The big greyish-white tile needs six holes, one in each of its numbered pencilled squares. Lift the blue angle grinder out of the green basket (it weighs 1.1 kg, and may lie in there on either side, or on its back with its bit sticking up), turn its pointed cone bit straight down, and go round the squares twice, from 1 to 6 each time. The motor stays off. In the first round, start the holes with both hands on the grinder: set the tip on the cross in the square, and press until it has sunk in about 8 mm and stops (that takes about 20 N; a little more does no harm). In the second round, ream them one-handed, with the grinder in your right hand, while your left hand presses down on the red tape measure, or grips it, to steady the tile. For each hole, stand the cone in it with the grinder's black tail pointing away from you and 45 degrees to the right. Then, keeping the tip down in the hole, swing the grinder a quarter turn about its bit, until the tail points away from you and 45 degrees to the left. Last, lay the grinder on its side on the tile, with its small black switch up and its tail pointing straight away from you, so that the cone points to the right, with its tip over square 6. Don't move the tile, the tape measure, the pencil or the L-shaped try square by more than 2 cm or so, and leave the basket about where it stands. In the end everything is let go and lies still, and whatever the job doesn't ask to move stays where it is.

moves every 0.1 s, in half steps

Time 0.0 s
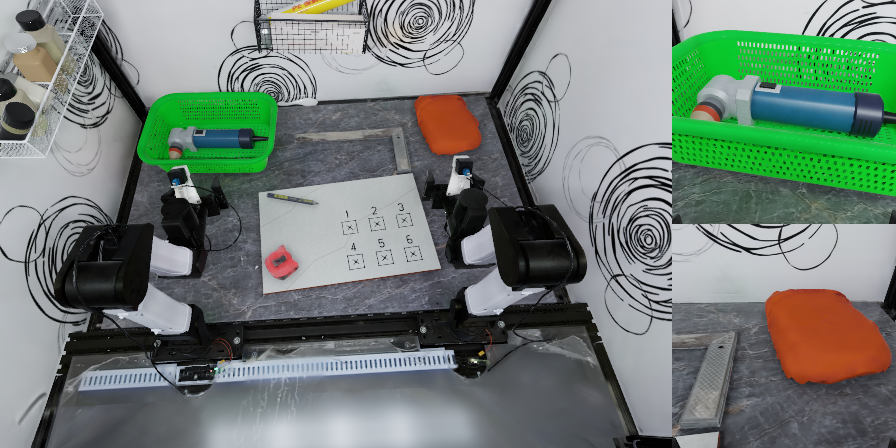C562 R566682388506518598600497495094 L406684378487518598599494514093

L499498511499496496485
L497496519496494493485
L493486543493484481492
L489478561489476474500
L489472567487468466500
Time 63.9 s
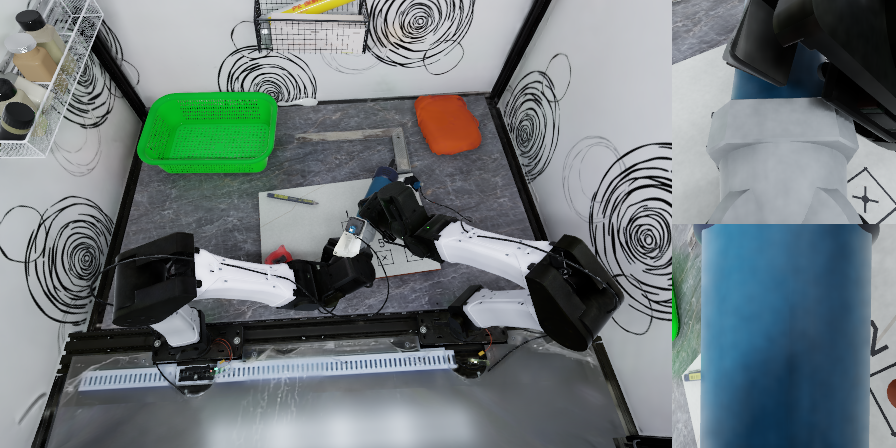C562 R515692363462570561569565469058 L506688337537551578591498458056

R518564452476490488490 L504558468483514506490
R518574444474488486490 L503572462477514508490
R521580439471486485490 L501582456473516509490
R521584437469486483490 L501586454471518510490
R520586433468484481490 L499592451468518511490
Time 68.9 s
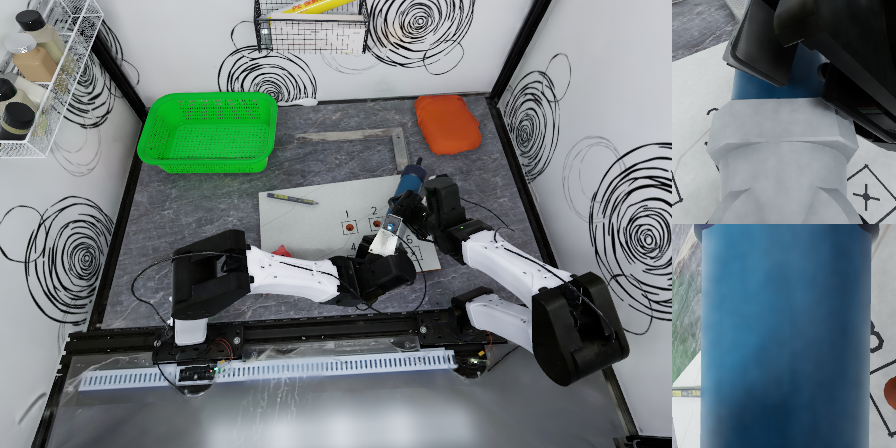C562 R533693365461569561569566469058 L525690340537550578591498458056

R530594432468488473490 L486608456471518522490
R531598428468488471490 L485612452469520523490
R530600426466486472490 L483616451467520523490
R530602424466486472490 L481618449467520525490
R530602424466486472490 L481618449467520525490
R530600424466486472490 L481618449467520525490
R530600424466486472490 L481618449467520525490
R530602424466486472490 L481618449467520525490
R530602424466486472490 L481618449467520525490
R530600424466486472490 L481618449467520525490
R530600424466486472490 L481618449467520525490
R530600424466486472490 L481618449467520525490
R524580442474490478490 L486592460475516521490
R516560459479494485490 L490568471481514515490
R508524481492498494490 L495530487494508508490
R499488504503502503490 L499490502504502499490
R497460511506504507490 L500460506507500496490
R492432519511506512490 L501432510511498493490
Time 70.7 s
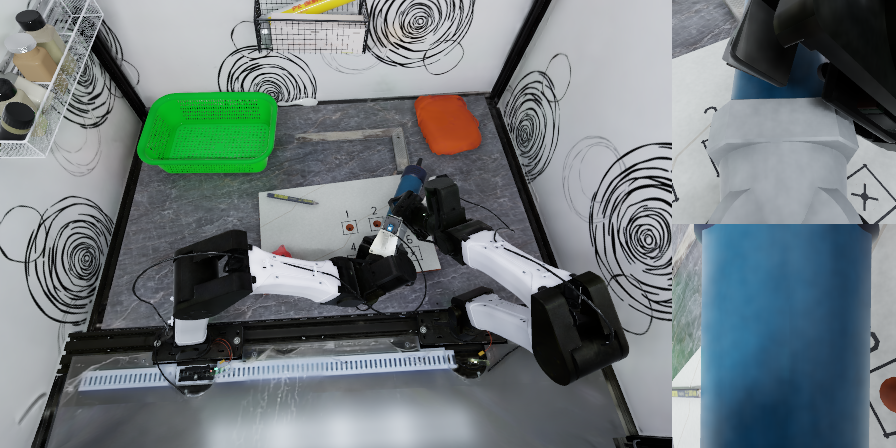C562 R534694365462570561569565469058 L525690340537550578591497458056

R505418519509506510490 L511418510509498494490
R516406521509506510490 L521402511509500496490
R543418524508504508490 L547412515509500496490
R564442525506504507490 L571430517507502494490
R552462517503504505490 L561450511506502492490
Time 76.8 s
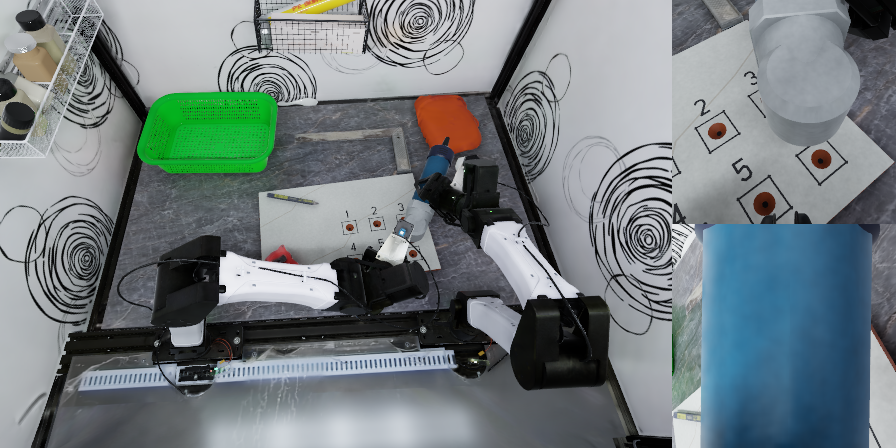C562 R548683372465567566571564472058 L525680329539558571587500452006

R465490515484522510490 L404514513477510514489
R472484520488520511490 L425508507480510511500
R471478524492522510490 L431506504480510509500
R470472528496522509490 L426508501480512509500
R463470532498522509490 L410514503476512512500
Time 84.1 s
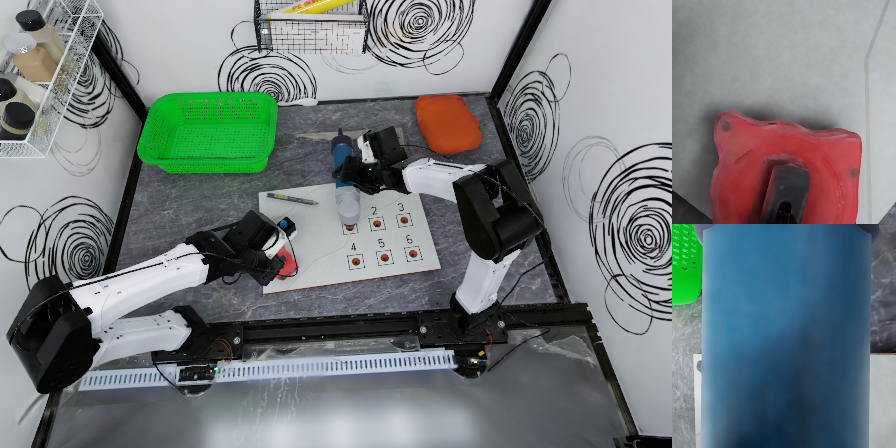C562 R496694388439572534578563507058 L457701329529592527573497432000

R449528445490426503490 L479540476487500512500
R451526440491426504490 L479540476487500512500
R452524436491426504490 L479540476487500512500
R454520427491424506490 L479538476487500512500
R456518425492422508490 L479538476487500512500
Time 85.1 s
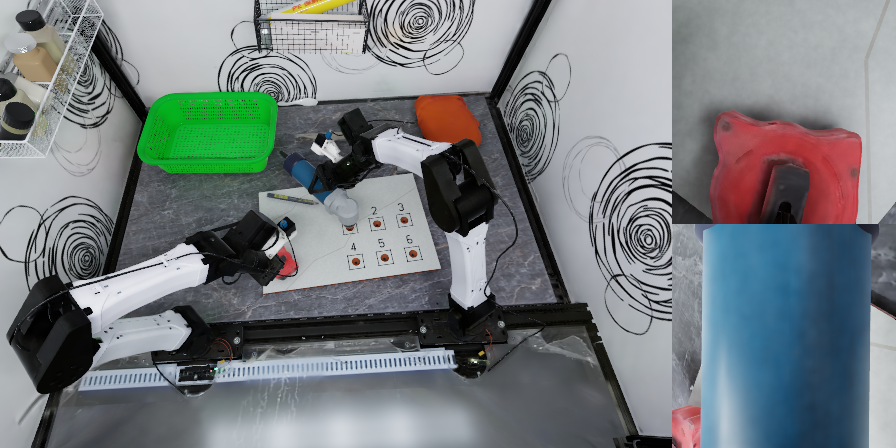C562 R479696377434575490560560552058 L457701329529592527573497432000

R490452437477468524490 L479540476487500512500
R492424444478476528490 L479538476487500512500
R490400447476480533490 L479540476487500512500
R492406444473482532490 L479540476487500512500
R501408448470496528490 L479540476487500512500
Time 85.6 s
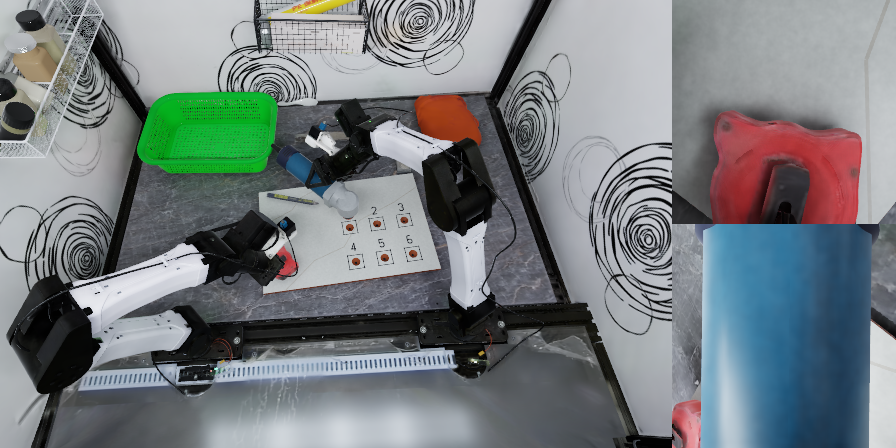C562 R478689380433574492555557561058 L457701329529592527573497432000

R509412448468506527490 L479538476487500512500
R521424455467522523490 L479538476487500512500
R529436468471532522490 L479538476487500512500
R539452475471540522490 L479540476487500512500
R541468483472542520490 L479540476487500512500
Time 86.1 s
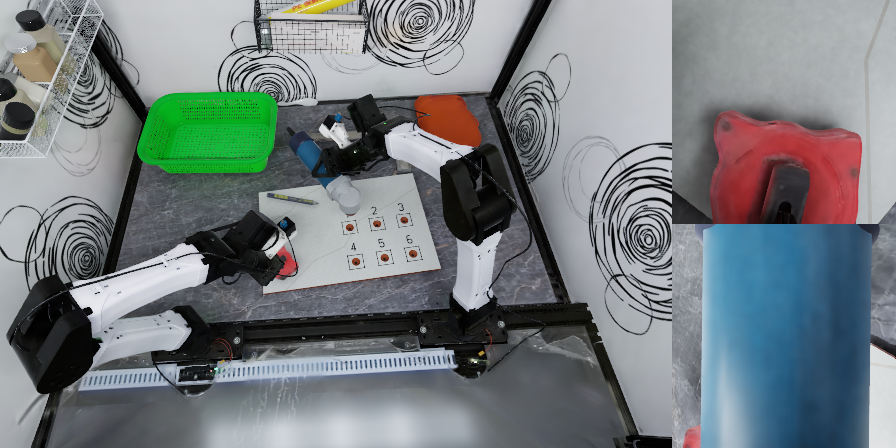C562 R484684384431572507566558547058 L457701329529592527573497432000

R548476485474544519490 L479540476487500512500
R551478489478544520490 L479538476487500512500
R557472487483544521490 L479538476487500512500
R562468490487542522490 L479540476487500512500
R564464492490542523490 L479540476487500512500
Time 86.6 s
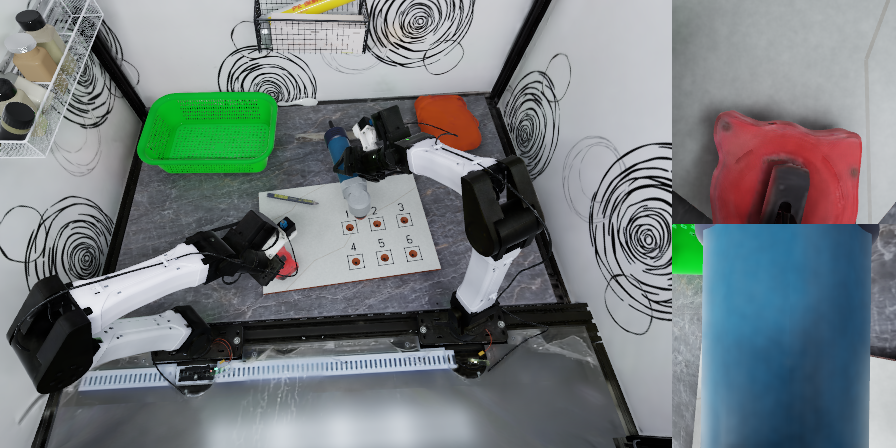C562 R500687389440574529580558518058 L457701329529592527573497432000

R564466494492542525490 L479538476487500512500
R566468491494544524490 L479538476487500512500
R565472489495542522490 L479538476487500512500
R565474487497542521490 L479540476487500512500
R565474487499544521490 L479540476487500512500
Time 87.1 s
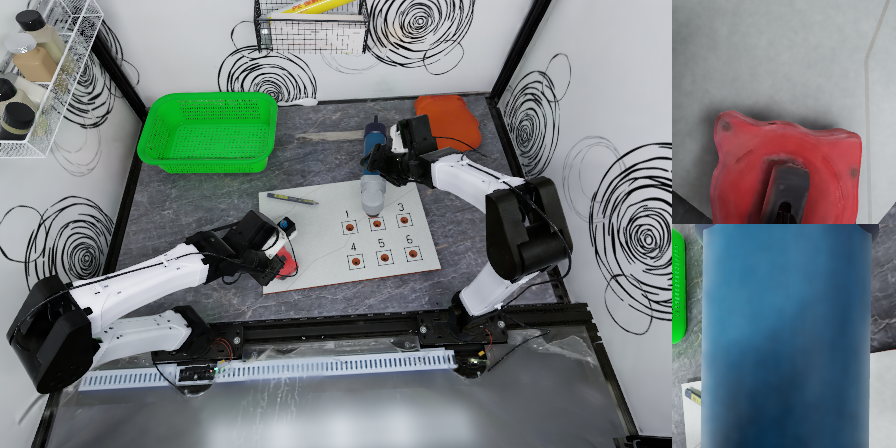C562 R518686391452574548580559490058 L457701329529592527573497432000

R560476486501544520490 L479540476487500512500
R558476485501546520490 L479538476487500512500
R552480484503546520490 L479538476487500512500
R545484482503544520490 L479538476487500512500
R528486487505532517490 L479540476487500512500
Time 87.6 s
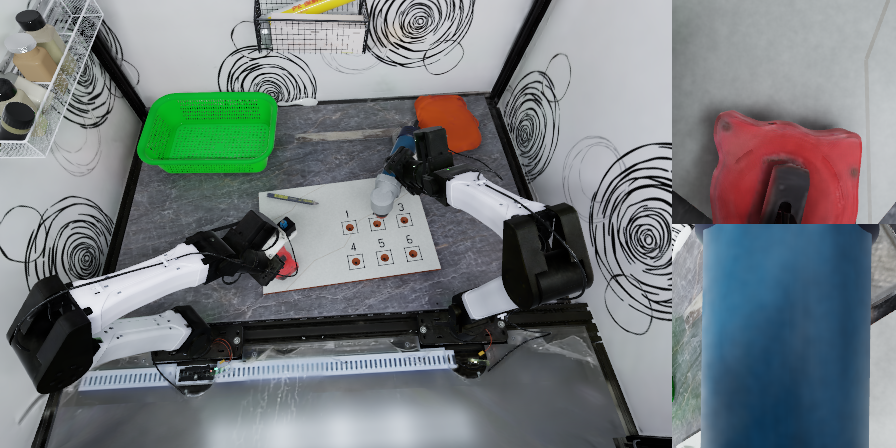C562 R532685389470573562573559465058 L457701329529592527573497432000

R519492487505528517490 L479540476487500512500
R511496487505526517490 L479540476487500512500
R511498485506526515490 L479538476487500512500
R507498486506522515490 L479538476487500512500
R501496487506518515490 L479538476487500512500
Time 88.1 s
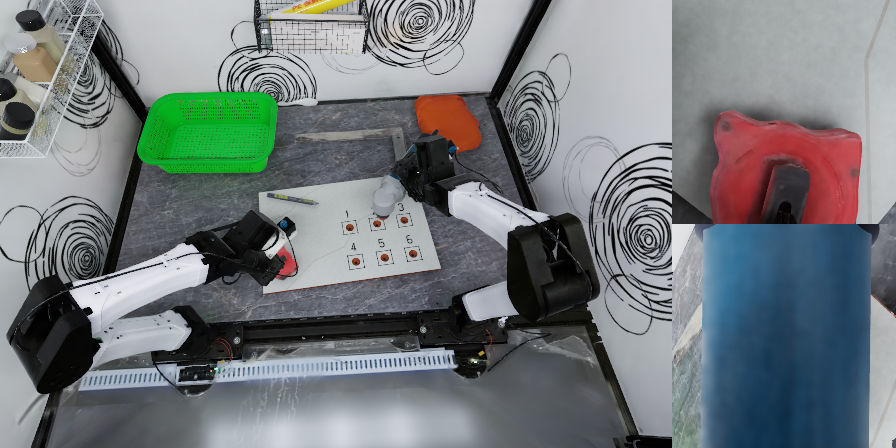C562 R538687387481573566564560452058 L457701329529592527573497432000

R501494489508516514490 L479540476487500512500
R501494489507516513490 L479540476487500512500
R503494487507516513490 L479540476487500512500
R501494489507514511490 L479538476487500512500
R498494492507508511490 L479538476487500512500
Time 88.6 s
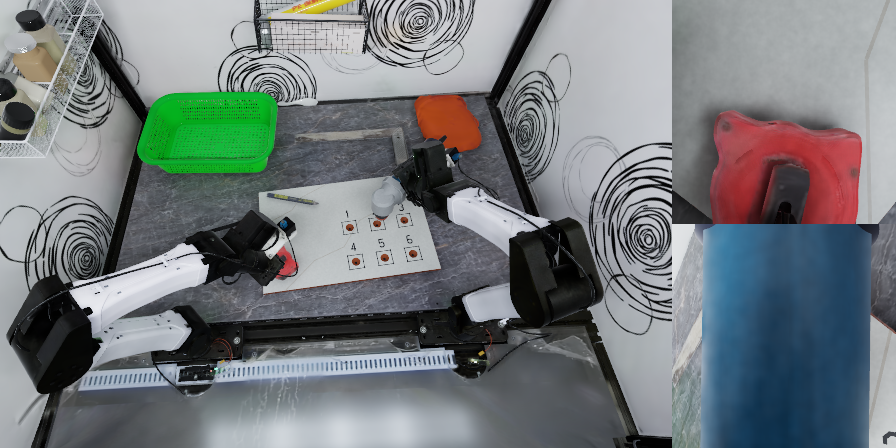C562 R541688386487572568558561446058 L457701329529592527573497432000

R497494495507504511490 L479538476487500512500
R495494495507502511490 L479540476487500512500
R492494494506500509490 L479540476487500512500
R492494494506500509490 L479540476487500512500
R493494496506498507490 L479540476487500512500
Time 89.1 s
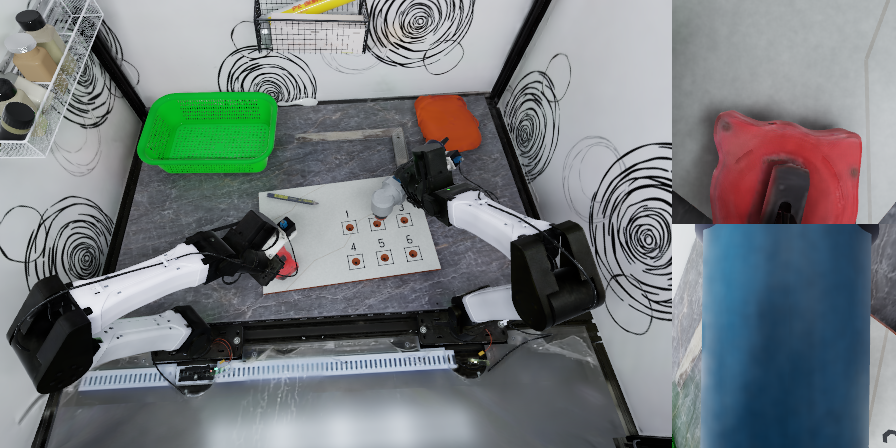C562 R541687385487571569556563446058 L457701329529592527573497432000

R494494500503498505490 L479538476487500512500
R494496502 L479538476487500512500
R494496502 L479538476487500512500
R494498500 L479540476487500512500
R494498500 L479540476487500512500
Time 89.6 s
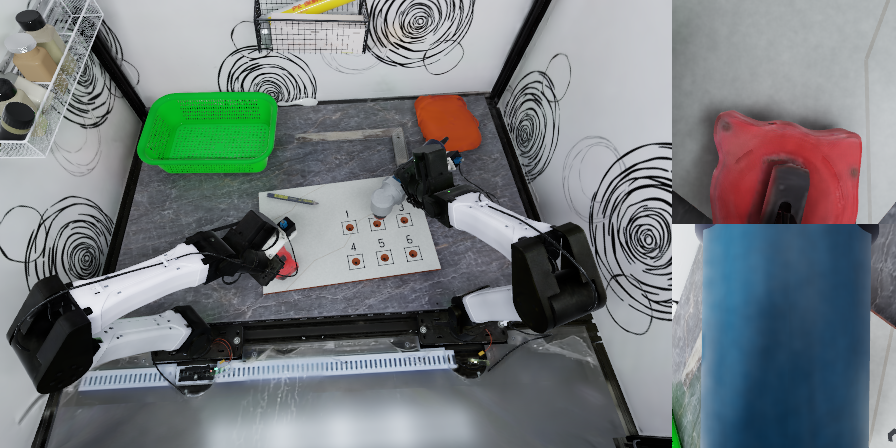C562 R540687385486570570555565447058 L457701329529592527573497432000

R496498501 L479540476487500512500
L479538476487500512500
L479538476487500512500
L479538476487500512500
L479540476487500512500
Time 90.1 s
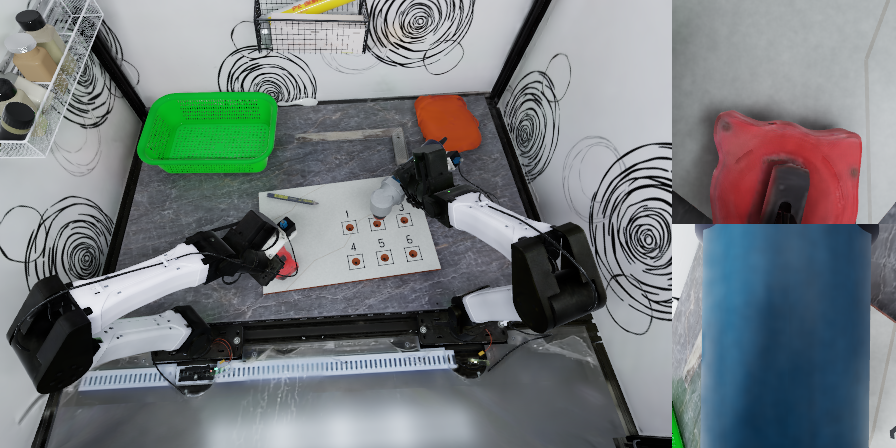C562 R540687385485570570555565447058 L457701329529592527573497432000

L479540476487500512500
R501504502 L479538476487500512500
R501510502 L479538476487500512500
R501522502502502499490 L479538476487500512500
R500536500 L479540476487500512500
R501546498 L479540476487500512500
R501550498 L479540476487500512500
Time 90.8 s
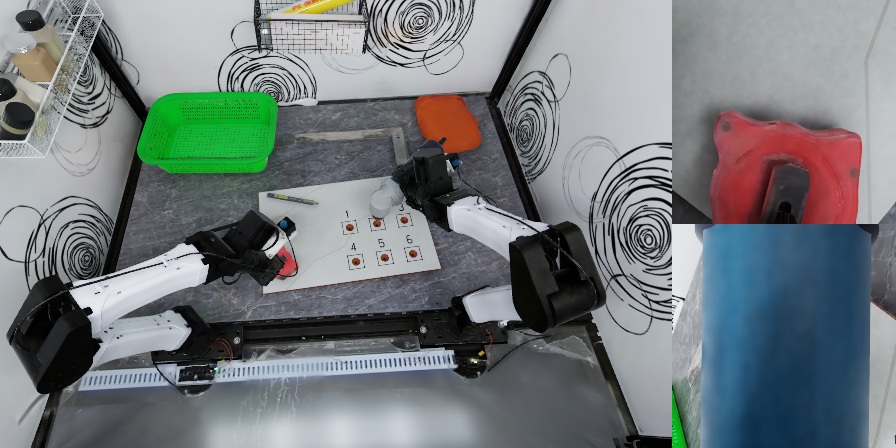C562 R539689385484568572554567449058 L457701329529592527573497432000

R506550498495502495490 L479538476487500512500
R507546496494502493490 L479538476487500512500
R512552489489500490490 L479538476487500512500
R516560481484500486490 L479540476487500512500
R505560486483486484490 L479540476487500512500
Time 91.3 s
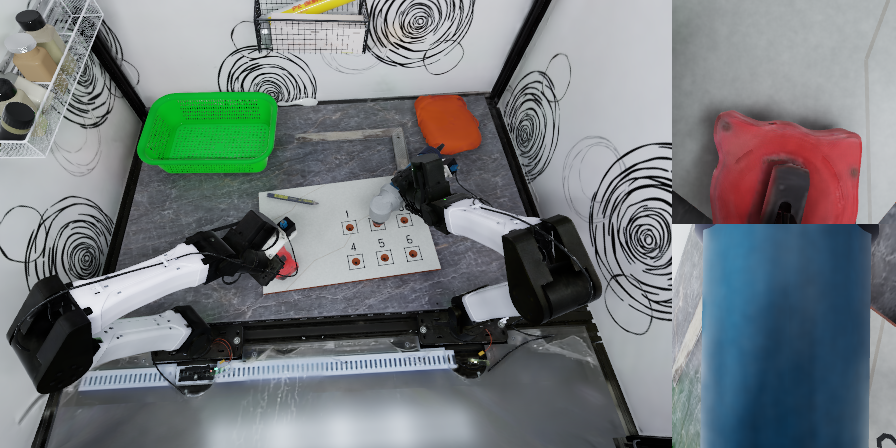C562 R540693385484569570555565448058 L457701329529592527573497432000

R494556493484474486490 L479540476487500512500
R479550499484458488490 L479538476487500512500
R467548500483446490490 L479538476487500512500
R459546500485440489490 L479538476487500512500
R452544498487436489490 L479540476487500512500
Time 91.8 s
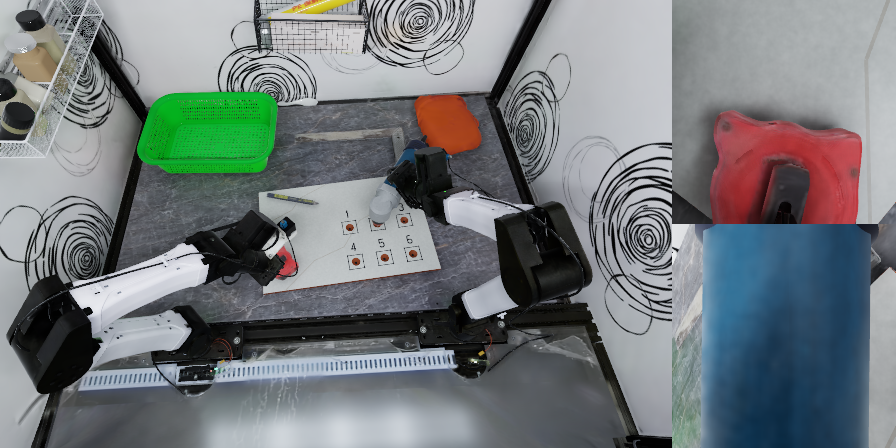C562 R534694388469569565566565462058 L457701329529592527573497432000

R449542495487436489490 L479540476487500512500
R448542491487434491490 L479540476487500512500
R448542483485434491490 L479538476487500512500
R448542476486434493490 L479538476487500512500
R447540472486434493490 L479538476487500512500
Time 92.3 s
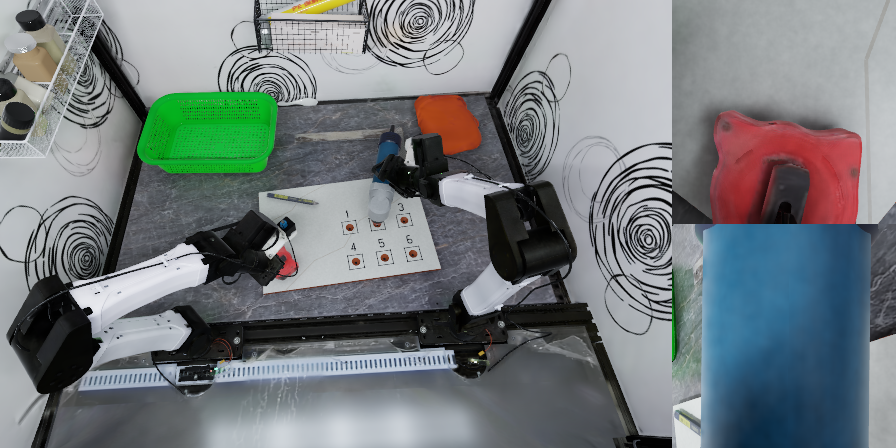C562 R523693391450569552575564487058 L457701329529592527573497432000

R448540468486434495490 L479540476487500512500
R447538462485432498490 L479540476487500512500
R448536458485432500490 L479540476487500512500
R448534452485430500490 L479538476487500512500
R447532446486428502490 L479538476487500512500
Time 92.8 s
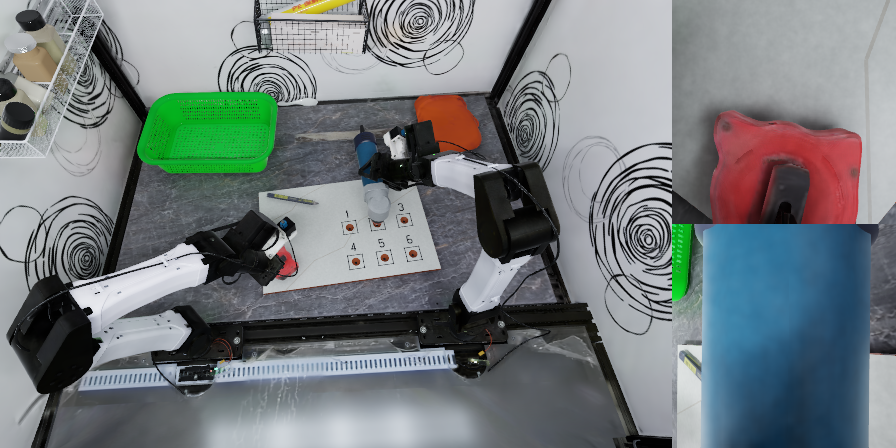C562 R513694390437571532576564511058 L457701329529592527573497432000

R449528441486428504490 L479538476487500512500
R450526435486426504490 L479540476487500512500
R452524428487426505490 L479540476487500512500
R453520423486426508490 L479540476487500512500
R458518418484424510490 L479538476487500512500
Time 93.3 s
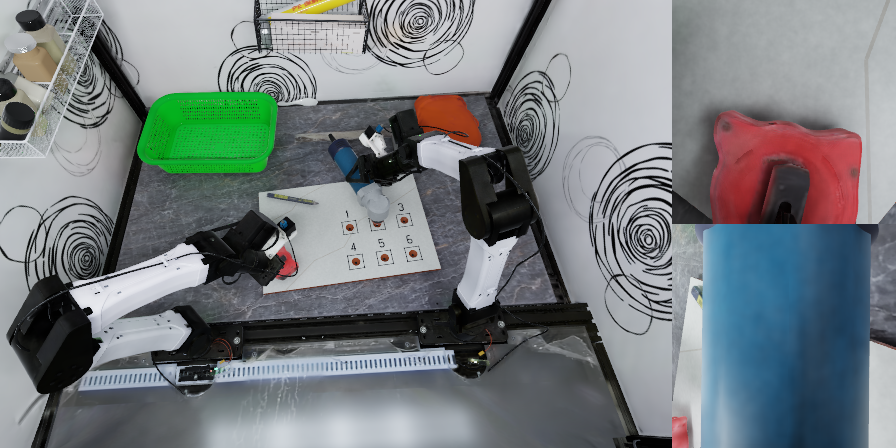C562 R504695386432573508570562536058 L457701329529592527573497432000

R461514415483424513490 L479538476487500512500
R468504415479434516490 L479540476487500512500
R472494416478442518490 L479540476487500512500
R482476424475458521490 L479540475487500512500
R489460433471472524490 L479538476487500512500
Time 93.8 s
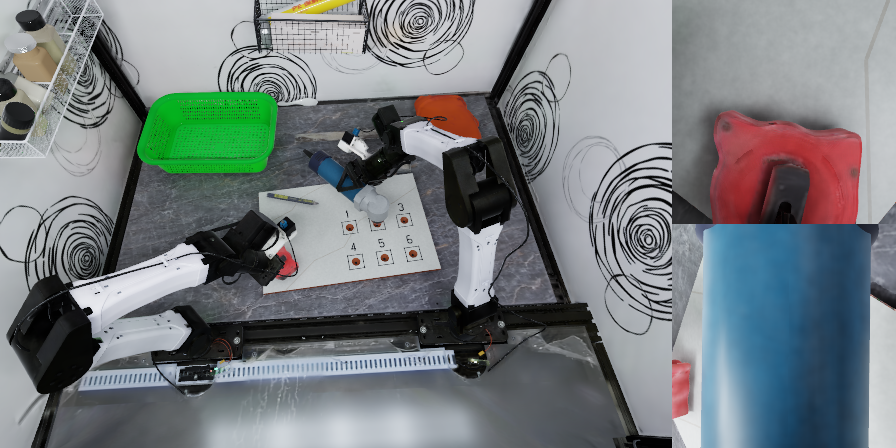C562 R498695379434574489558560555058 L457701329529592527573497432000

R491430440470482528490 L479540476487500512500
R489406441469486531490 L479540476487500512500
R496402452468498529490 L479540476487500512500
R504404453466510528490 L479538476487500512500
R519424456461526525490 L479540476487500512500
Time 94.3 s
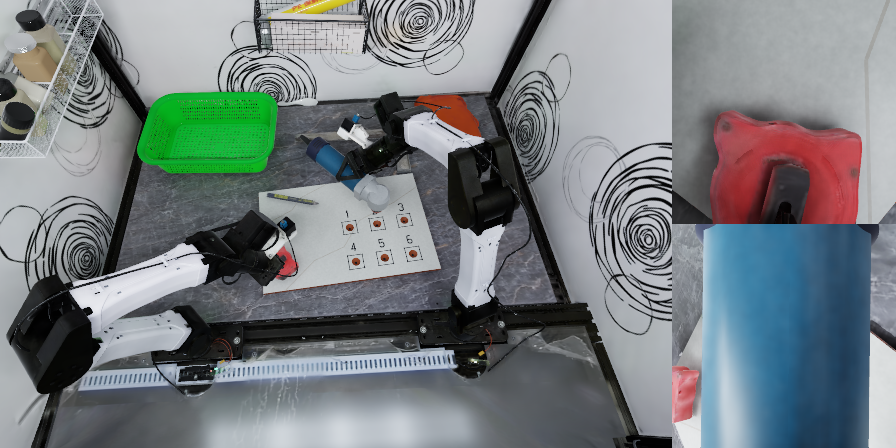C562 R497686384431572496556556561058 L457701329529592527573497432000

R527444462460538523490 L479538476487500512500
R537470466459544519490 L479540476487500512500
R542492472458546515490 L479540475487500512500
R550502479460548514490 L479540476487500512500
R558504483465548515490 L479540476487500512500
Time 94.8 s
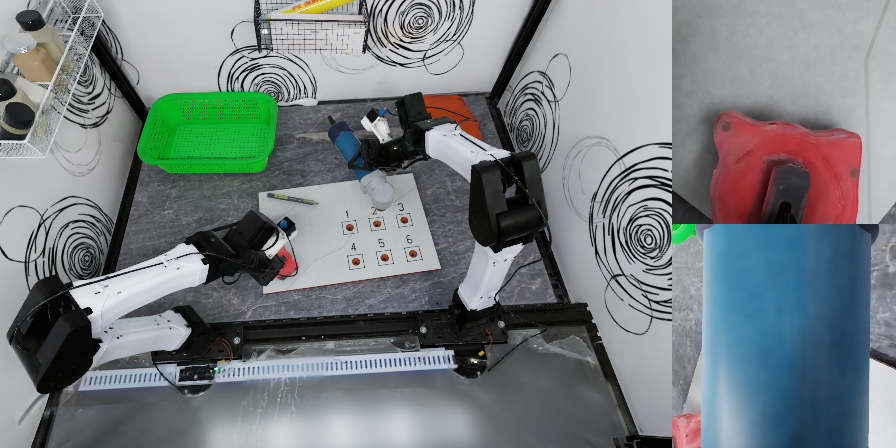C562 R507683389431570518571559539058 L457701329529592527573497432000

R564498485471548516490 L479540475487500514500
R567494487475548517490 L479540476487500512500
R569490488480546518490 L479538476487500512500
R571492488482546517490 L479540476487500512500
R571494488484546517490 L479538476487500512500
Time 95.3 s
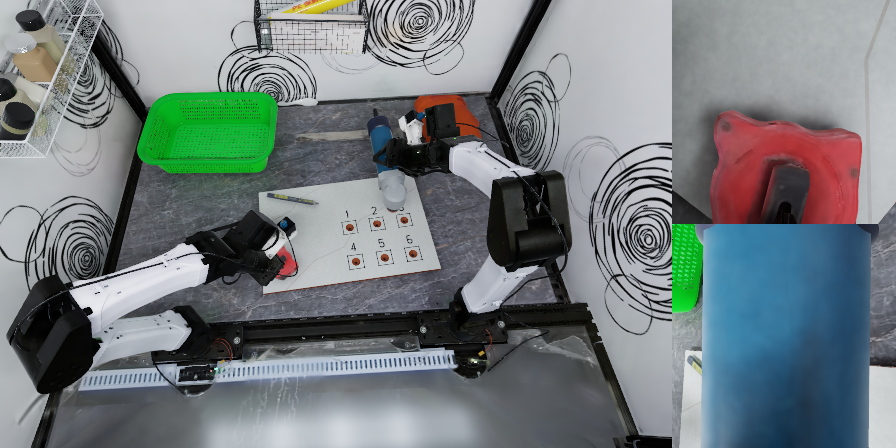C562 R525683394441570540579561510058 L457701329529592527573497432000

R573498485486546516490 L479540475487500512500
R570500484486546516490 L479538476487500512500
R570500484488544516490 L479540476487500512500
R566500485489546515490 L479540475487500512500
R564498483493546514490 L479540476487500512500
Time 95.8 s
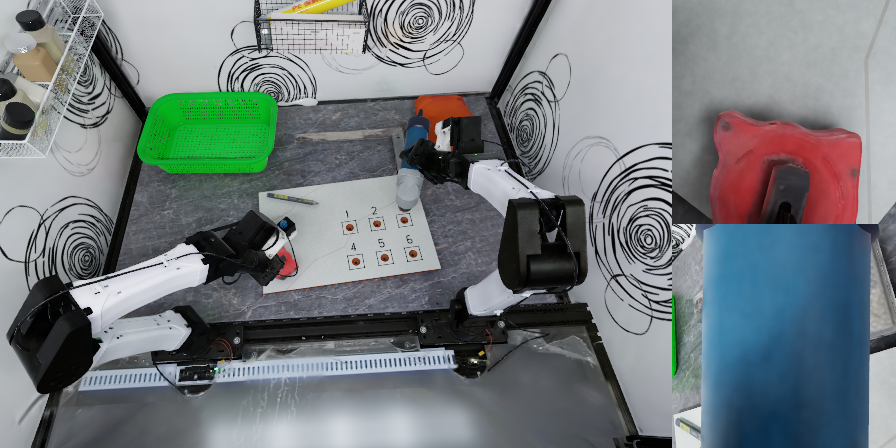C562 R543683394457570557576562482058 L457701329529592527573497432000

R557500481493546512490 L479540475487500514500
R548502479495544512490 L479540475487500512500
R531504484495532512490 L479540476487500512500
R525510485497530511490 L479540476487500512500
R521514486497528511490 L479540475487500512500
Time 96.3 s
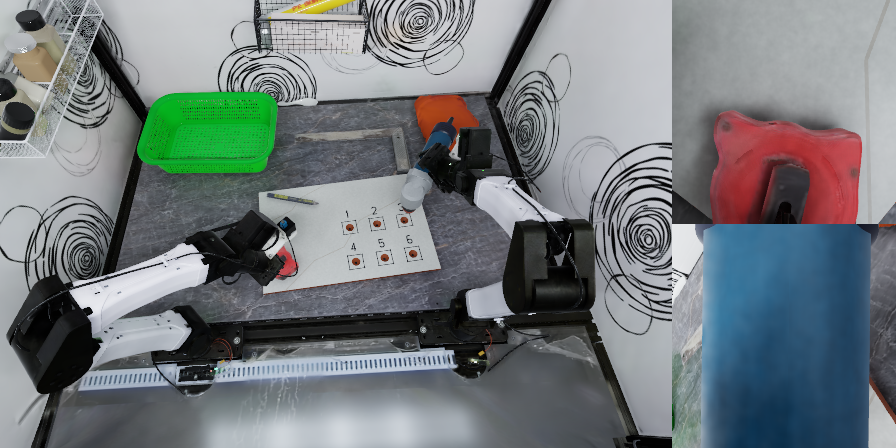C562 R552683392472569566568563462058 L457701329529592527573497432000

R521516486498528509490 L479540476487500512500
R517512487498524507490 L479540475487500512500
R514508490500520506490 L479540475487500512500
R510506491502518506490 L479540475487500512500
R506506490502518506490 L479540476487500512500
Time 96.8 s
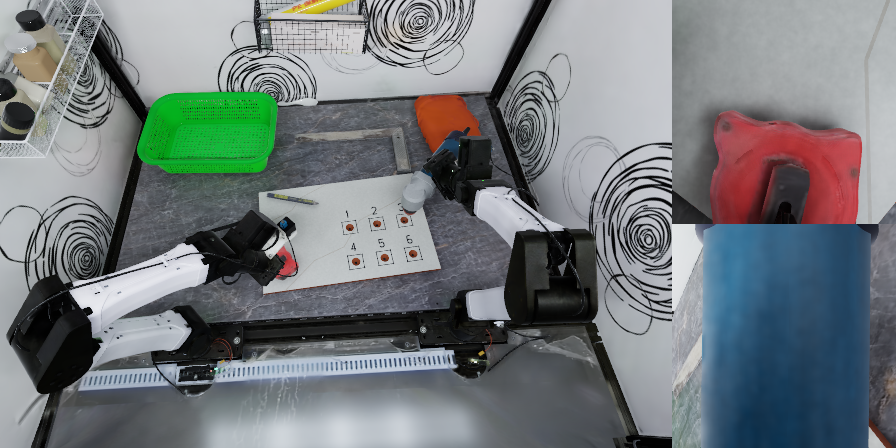C562 R558686389483569570560564451058 L457701329529592527573497432000

R508510490500518506490 L479540475487500514500
R504508493500514506490 L479540475487500512500
R503506495499508504490 L479540476487500512500
R499504498 L479540475487500512500
R498502499 L479540476487500512500
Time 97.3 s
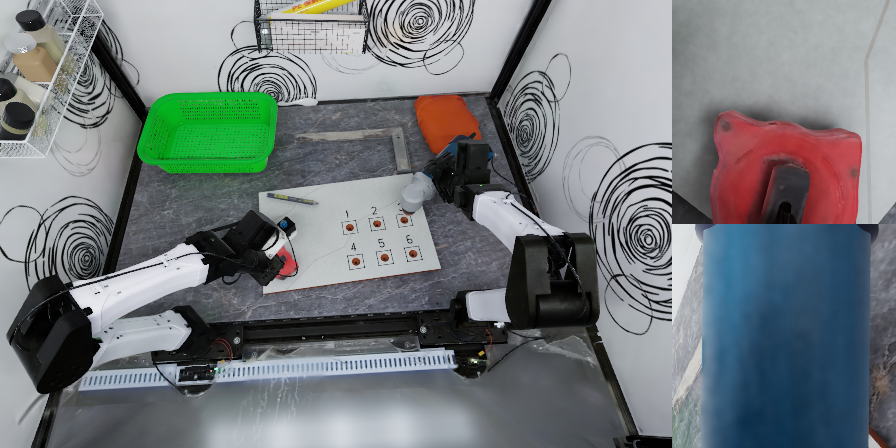C562 R559687388487570571555564447058 L457701329529592527573497432000

R495502497 L479540475487500514500
R495502497 L479540475487500512500
R495502497 L479540476487500512500
R495502497 L479540476487500512500
R496500499 L479540475487500514500
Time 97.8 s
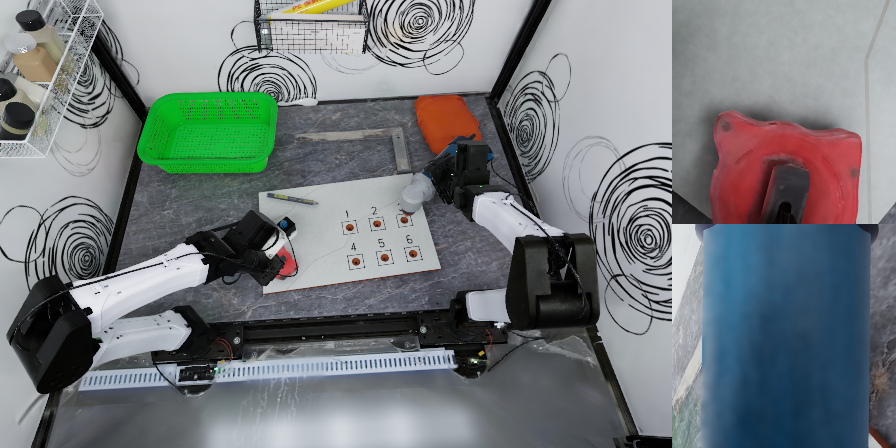C562 R559687388487570570555564447058 L457701329529592527573497432000

L479540476487500512500
L479540475487500512500
L479540475487500512500
R499504502 L479540475487500512500
R499510502 L479540476487500512500
R499522502 L479540475487500514500
R499532502502498501490 L479540475487500512500
R499538502 L479540476487500512500
